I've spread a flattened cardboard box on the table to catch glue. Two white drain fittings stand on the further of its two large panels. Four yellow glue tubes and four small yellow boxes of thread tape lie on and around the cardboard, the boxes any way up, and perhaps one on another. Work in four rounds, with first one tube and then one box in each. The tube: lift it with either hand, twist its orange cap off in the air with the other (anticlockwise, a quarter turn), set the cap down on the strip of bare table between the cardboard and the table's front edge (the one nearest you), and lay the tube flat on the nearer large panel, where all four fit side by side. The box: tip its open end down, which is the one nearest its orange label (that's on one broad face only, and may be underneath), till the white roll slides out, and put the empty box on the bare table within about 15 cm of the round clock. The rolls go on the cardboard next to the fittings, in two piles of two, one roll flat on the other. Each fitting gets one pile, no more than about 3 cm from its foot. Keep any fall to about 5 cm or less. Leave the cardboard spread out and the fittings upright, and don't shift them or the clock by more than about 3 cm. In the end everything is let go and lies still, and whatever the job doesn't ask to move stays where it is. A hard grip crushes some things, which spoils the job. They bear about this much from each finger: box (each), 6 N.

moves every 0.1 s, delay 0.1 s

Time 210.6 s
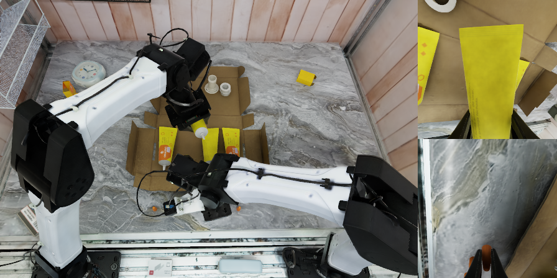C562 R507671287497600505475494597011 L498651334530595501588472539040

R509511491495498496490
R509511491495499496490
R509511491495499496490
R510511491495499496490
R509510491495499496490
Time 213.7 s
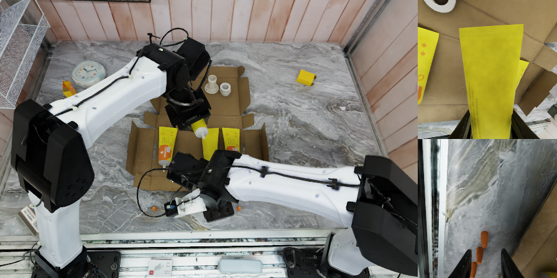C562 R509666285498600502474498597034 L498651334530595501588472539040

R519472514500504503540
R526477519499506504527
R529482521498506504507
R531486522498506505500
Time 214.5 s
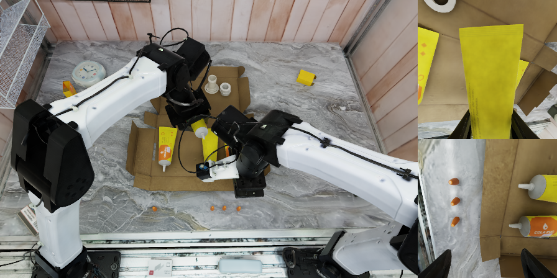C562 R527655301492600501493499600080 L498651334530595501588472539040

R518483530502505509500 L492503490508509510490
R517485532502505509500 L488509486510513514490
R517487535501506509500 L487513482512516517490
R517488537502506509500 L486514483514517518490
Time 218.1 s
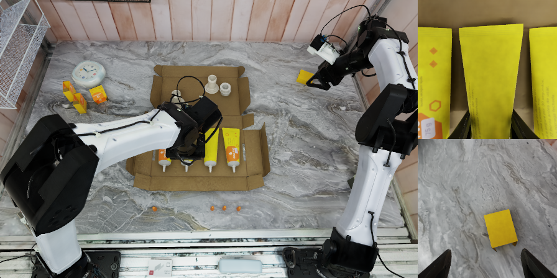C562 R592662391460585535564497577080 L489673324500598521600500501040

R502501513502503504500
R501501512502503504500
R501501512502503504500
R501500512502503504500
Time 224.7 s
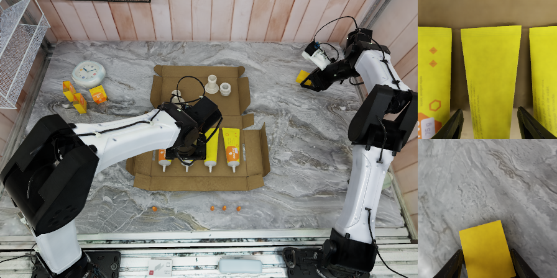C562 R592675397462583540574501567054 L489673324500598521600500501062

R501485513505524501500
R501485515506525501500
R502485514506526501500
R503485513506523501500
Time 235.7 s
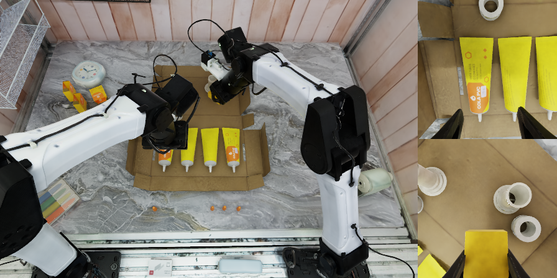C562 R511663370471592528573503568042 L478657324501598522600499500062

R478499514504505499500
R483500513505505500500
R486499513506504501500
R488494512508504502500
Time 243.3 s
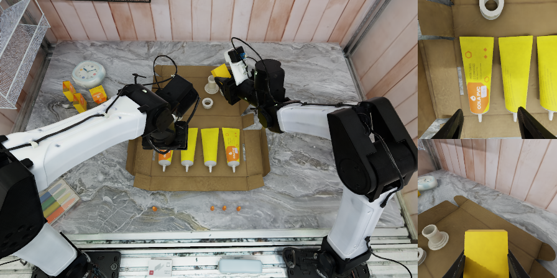C562 R514647377440533573578501563042 L478657324501598521600499500062

R510509490497497498500
R508510490497497498500
R508512490497498498500
R507512490496498498500
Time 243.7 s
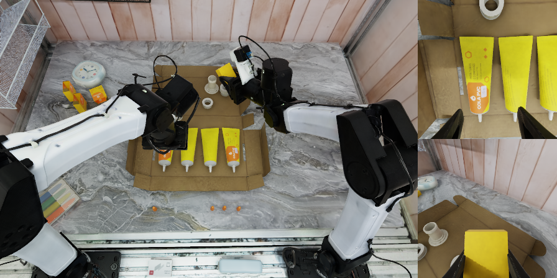C562 R518645377440533573577500563042 L478657324501598521600499500062

R508511491496498498500
R508509491497498498500
R508509491497498498500
R505511491498498499500
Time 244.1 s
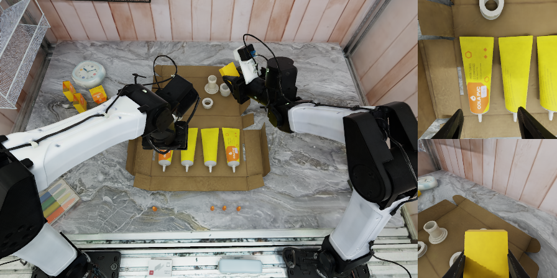C562 R520643376441533573578500563042 L478657324501598521600499500062

R502514493498497499500
R500516493498497499500
R500514494498498499500
R500514494
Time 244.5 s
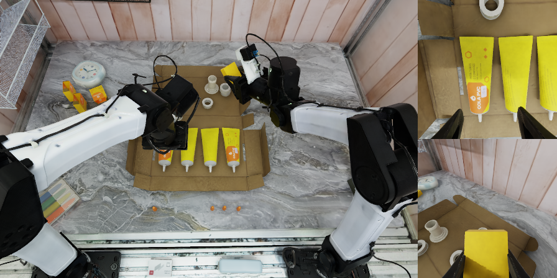C562 R520643376440533573577500564042 L478657324501598521600499500062

R500514494
R500512496
R499508498
R499505500
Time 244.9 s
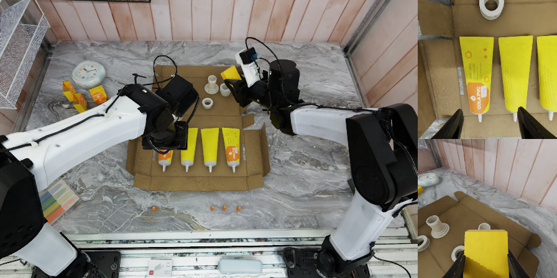C562 R520645374439535572576501564042 L478657324501598521600499500062

R500505500
R500506500
R500507500
R500506500
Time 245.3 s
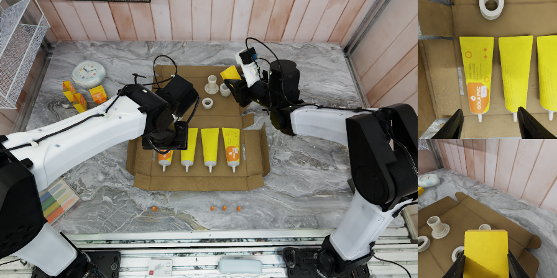C562 R520645374439534572576500565042 L478657324501598521600499500062

R500506500
R500505500
R500503500
hold
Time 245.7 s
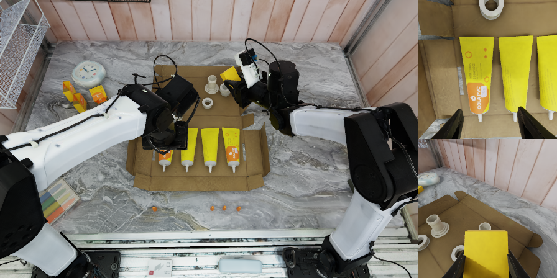C562 R520646374439535571576501565042 L478657324501598521600499500062

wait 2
R497499500501499499500 L496499500
R494498500503497498500 L493498500
R486497498506494494500 L485496500
R479495498508492492500 L477492501
R468496493511488488500 L468487501
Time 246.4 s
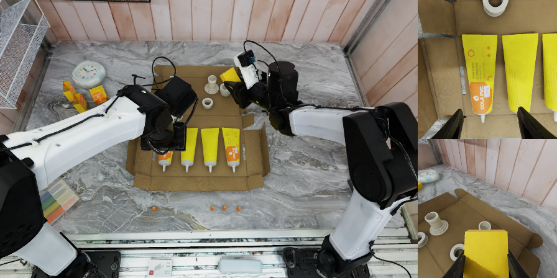C562 R520647374439535571575497566042 L475659323499598520600501500062

R461496490513485486500 L464481500
R460497488515484484500 L463478500503501498500
R462499488515484484500 L463479499502502498500
R463500488516484484500 L464482499502503499500
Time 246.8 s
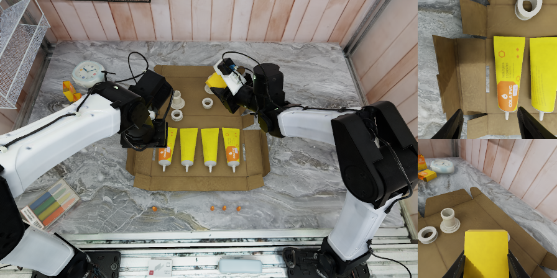C562 R507648369432537564560478577042 L462655324498598521600501503062

R463500488517484484500 L465484498501503499500
R462500487517484485500 L470485497501503499500
R462500487518484486500 L474486498501503498500
R462498488519485487500 L479487498501503498500
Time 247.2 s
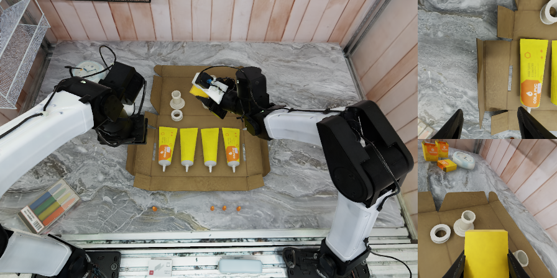C562 R495650364427538557541458581042 L451652324498598520600502503062

R462497489520485488500 L482488498502503498500
R465495491520486490500 L485489498502503498500
R468493493519488491500 L487489498502503498500
R473492495517490493500 L489489499502502498500
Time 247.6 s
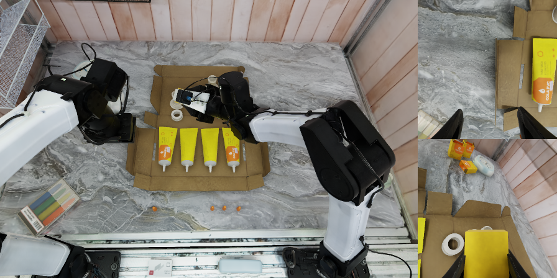C562 R485653359423538551522441578042 L445650324498598520600501502062

R475491496516491495500 L491490499502502498500
R478491497514492497500 L493490499503502498500
R480491498512493498500 L493489500503502498500
R482490499511494498500 L493489500503501498500
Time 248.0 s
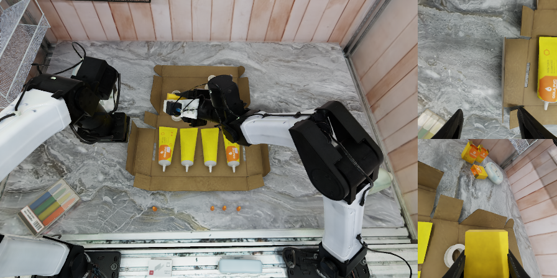C562 R479654357421538548511432572042 L442650324498598519600502501062

R482488499510495499500 L493489501503501498500
R483487499509495500500 L493489502503501498500
R484488499508496500500 L494488502504501498500
R485489499507496500500 L497488505505502497495
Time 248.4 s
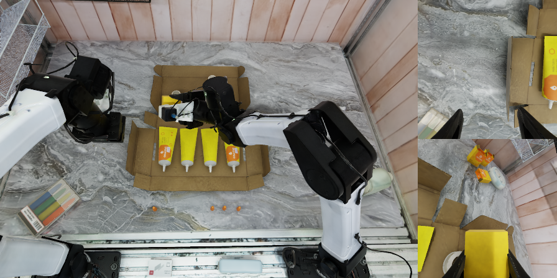C562 R476654356419537546505427568042 L440650324498598518600502501062

R485489499507496500500 L501489508507504496495
R486489499507496501500 L506490513508508492495
R486489499506496501500 L510491517510511490500
R490494497503497500500 L513493522512516486500
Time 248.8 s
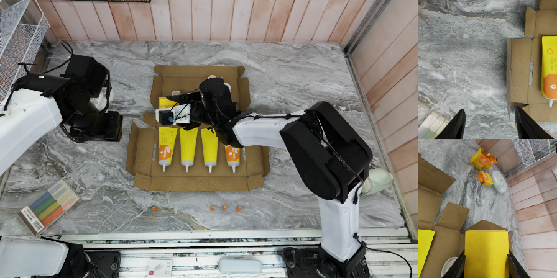C562 R474655355419536545502424565042 L440649325503598520600498496056

R494498495501498499500 L517494525512519484500
R495498496 L519488531514521482500
R496498496 L522483537516523481500
R496498497 L523485537515524480500
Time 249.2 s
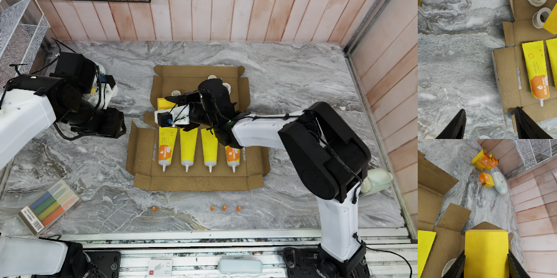C562 R474655355418536545501423564042 L443650330520595524597484480056

R496497497 L524483538515525480500
R496498497 L524482535514525479500
R496498497 L524483532512525478500
R496498497 L524483530511524477500
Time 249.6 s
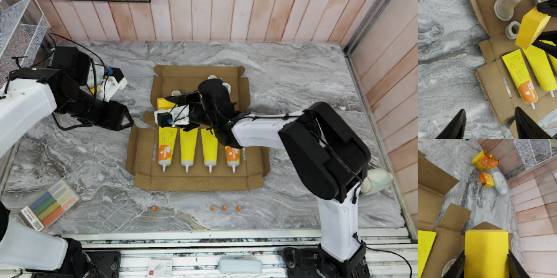C562 R474655355418536545501423564042 L448651337539589522588471463056

R497498498 L524483528510524477500
R499497500 L524483525508524477500
R500497501 L523483523507524477500
R500496502 L522483521505524476500
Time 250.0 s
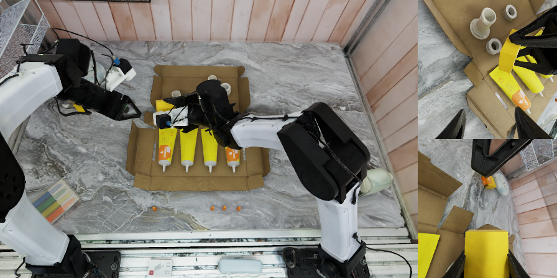C562 R473656353418537544500424565042 L453651345558580514572458445056

R499495502 L521484517503523476500
R499495502 L522485513502521477500
R499495502 L522485508501519479500
R500496501 L522487502501514482500
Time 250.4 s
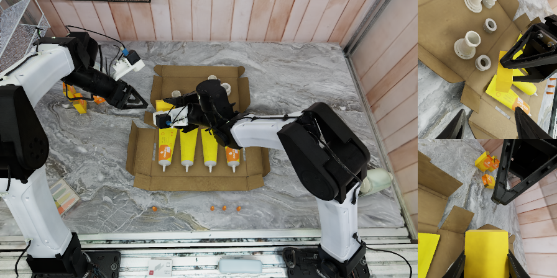C562 R473655354418537544500424565042 L459652354574568499548446431056

R500497501 L524489500501510485500
R500497501 L523494496500507488500
R500497501 L522497497500504490500
R500497501 L518496499501503491500
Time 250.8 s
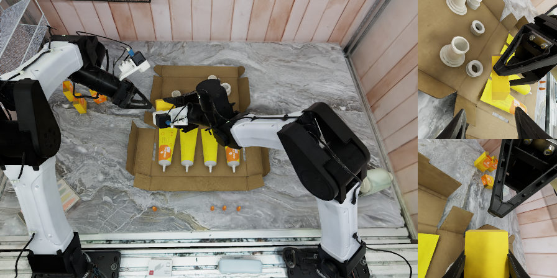C562 R473655354418537544500424565042 L463654353578563492539442429056

R500498501 L515495500501501492500
R500498501 L514495501501500492500
L515496500501500493500
L516495501501500493500
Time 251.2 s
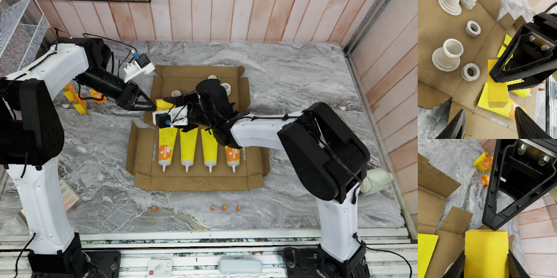C562 R473655354418537544500424565042 L465655352578562491538441428056

L516494501502500493500
L515492502502500493500
L514492502502500493500
L513490502502500493500
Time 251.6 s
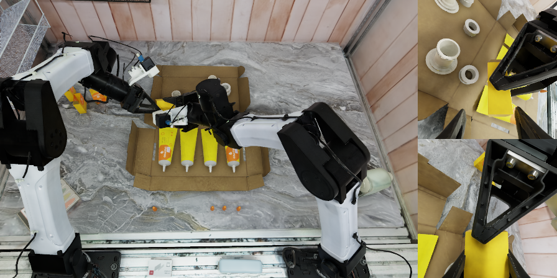C562 R473655354418537544500424565042 L468657352578561491537441428056

L511490500501499493500
L509489498500499493500
L508488499500499493500
L508485501501500493500
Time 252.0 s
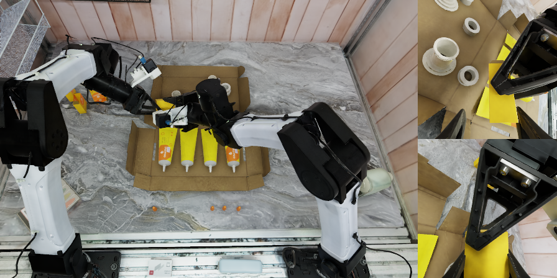C562 R473655354418537544500424565042 L468659351578561490538440429056

L508484501502500493500
L508484501502500494500
L508484501502500494500
L507485501502500494500
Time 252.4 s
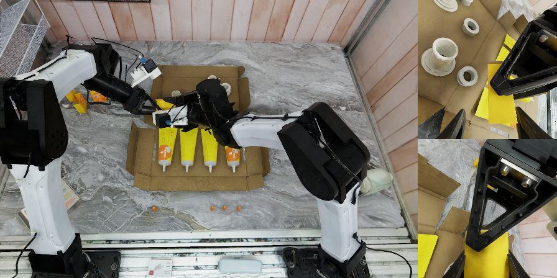C562 R473655354418537544500424565042 L469658351580560490537439429056

L506487501502500496500
L503489502502500497500
L501491502
L500493502
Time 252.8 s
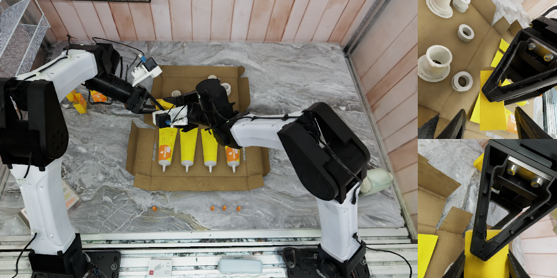C562 R473655354418537544500424565042 L471656351582557490534438429056

L499495502
L499497501
hold
hold
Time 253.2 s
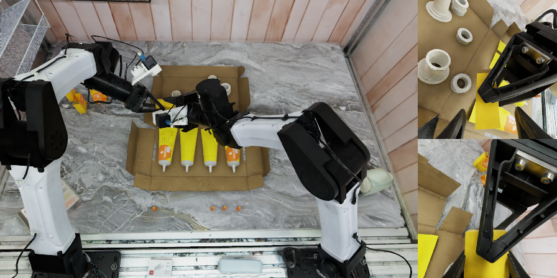C562 R473655354418537544500424565042 L471655351582556491534439429056

hold
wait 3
L499501500500500501467
L499501500500500501467
L499501500500500501483
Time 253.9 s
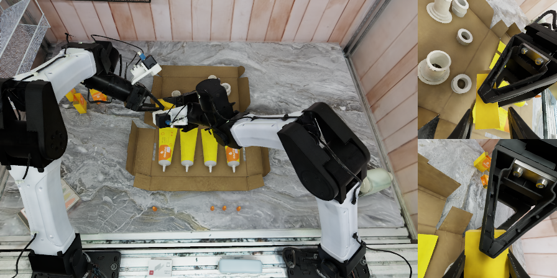C562 R473655354418537544500424565042 L471655352582556491534439428033

hold
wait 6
L500500499500500500495
L500500499500500500495
hold
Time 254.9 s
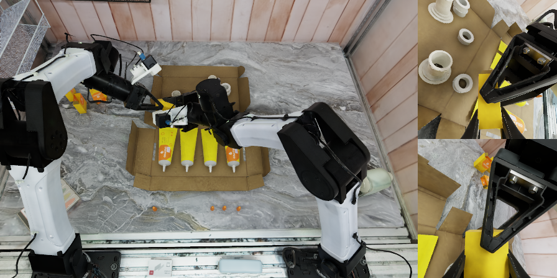C562 R472655354418537543500424565042 L470655352582557491535440428020

hold
hold
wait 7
R500501499500500500524
R500501499500500500524
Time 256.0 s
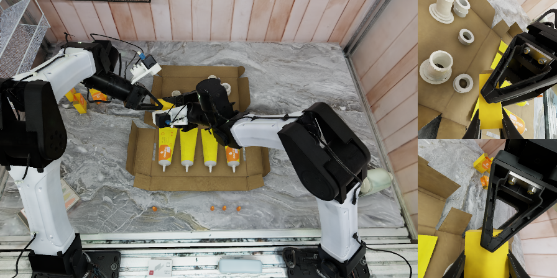C562 R473655354418537544500423564052 L470655352582557491535440428020

R500501499499499500513
L501503502
L501503502
R499500498 L500503502
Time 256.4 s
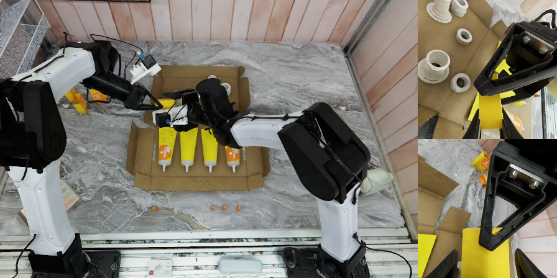C562 R473655354418537544500423564065 L471654351582557491534439429020

R503495495500499501500 L500503502
R507490493 L500503502
R511489491 L498499504
R514491489 L495494505501500500500
R514498488 L489490507502499500500
R514504489 L483487508503498501500
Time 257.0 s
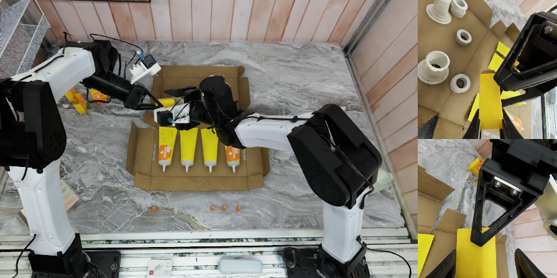C562 R475649353418534545502422563065 L471653351582556491534439428020

R512506490 L479492509503494501500
R511505490 L474496510504490502500
R510504491 L475497514507486502500
R510503490 L477496517510483503500
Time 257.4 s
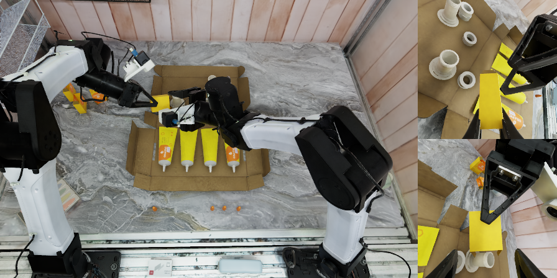C562 R478649351418535545502423564065 L465652353582556497538441429020

R509503490 L479495524512482504500
R509504490 L478496529514481504500
R509505494498500498500 L476498533514479506500
R509506498496501496500 L473501534514477507500
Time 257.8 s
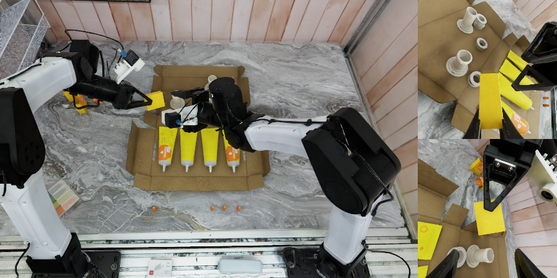C562 R480647350418535545502423564065 L462652355582556514549446431020

R512510502492505494500 L471501536515476508500
R516513504488508492500 L469499539516475509500
R520513510484512490500 L467498541517473510500
R523511514481515489500 L465497543518471511500
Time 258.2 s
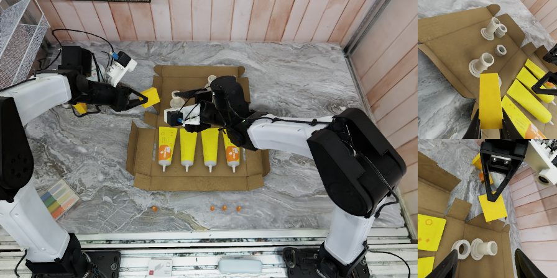C562 R482649351421541545502427569065 L458655359576558531562453437020

R525518515478517489500 L463497544519470512500
R527527512476517488500 L462496545519469513500
R528531509474518488500 L462497546519468514500
R529533508472518488500 L462497545519468514500
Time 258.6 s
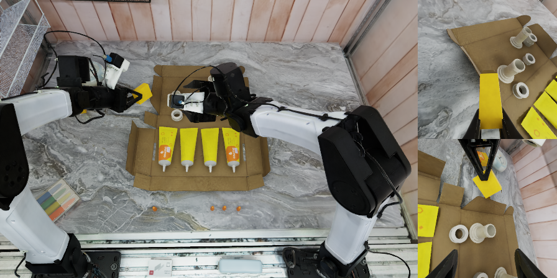C562 R488649357431553549509439579065 L451659365561560552578465449020

R529534509471518489500 L461495544519468515500
R530539508469518489500 L462495543518468515500
R531545505467518489500 L462499542517469515500
R531547502466517490500 L462505539515469515500
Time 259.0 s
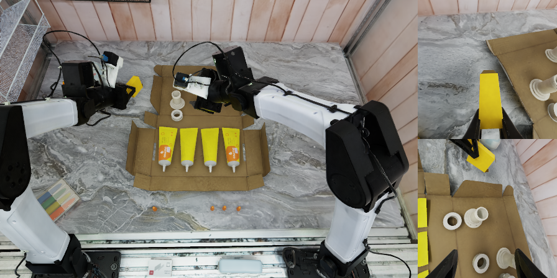C562 R495649364443567547523459588065 L443660375536558573593484468020

R529544500467516491500 L465513532512472513500
R528541499469516493500 L468514527511475511500
R524539496471513494500 L472510522510480509500
R520539493473511495500 L476506519510484507500
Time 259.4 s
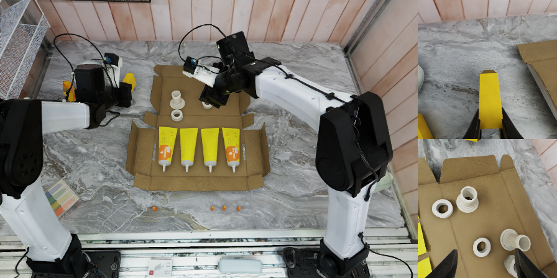C562 R502653368451577540536476590065 L439667380518557580598494482020

R514538490477508496500 L480504516509487505500
R511538488479506497500 L484504514508489504500
R508536488482504497500 L486504512507491503500
R505533490485503498500 L488504510507492502500
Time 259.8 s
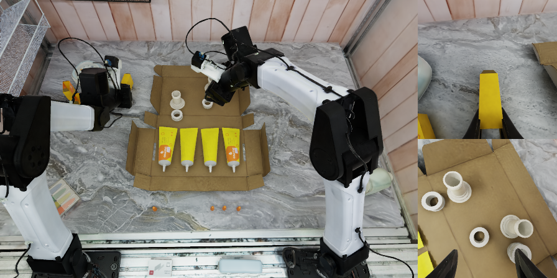C562 R507657370455583533547490588065 L436670382511556582599498488020

R503532490487502498500 L488504510506493502500
R502531491488501498500 L488505509506493502500
R501530493490500498500 L488503509506493502500
R499529494492499498500 L488503508505493502500
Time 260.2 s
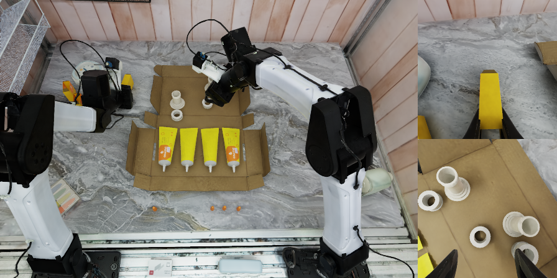C562 R507659371456584531549494587065 L436671382511554583599498488020

R500527492492499498500 L489503507505493502500
R500525492493499498500 L489503507505493502500
R500523492493499498500 L489502507504493502500
R500522492493498498500 L489502507504493502500
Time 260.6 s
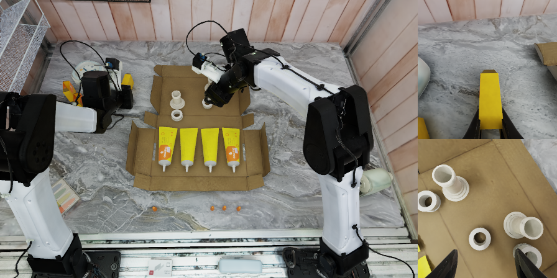C562 R507661371456585530550495587065 L436671383511553584599498488020

R501522493494498498500 L490502505503494501500
R502523492493498498500 L491502504502495501500
R502522491493498498500 L494502502500496501500
R502516492495498498500 L496502501
